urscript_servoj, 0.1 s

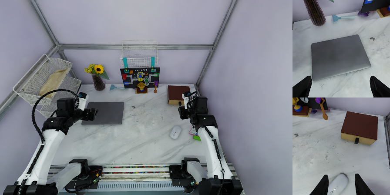R joints -4 58 59 -44 -9 -10, 302 -290 233, 72 13 -68, 18 -98 1, 42. L joints 1 57 57 -43 9 9, 300 282 235, 73 -16 -67, -21 -98 0, 90. Camera -130 -54 881, 63 -1 -78, -1 -100 1
servoj([-0.0626, 1.0205, 1.0239, -0.7608, -0.1657, -0.1746]) # right
rq_move(139) # right
servoj([0.0232, 0.9914, 1.0033, -0.7508, 0.1607, 0.1616]) # left
rq_move(4) # left

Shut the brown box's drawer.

servoj([-0.0590, 0.9898, 1.0011, -0.7596, -0.1801, -0.1748]) # right
rq_move(137) # right
rq_move(2) # left
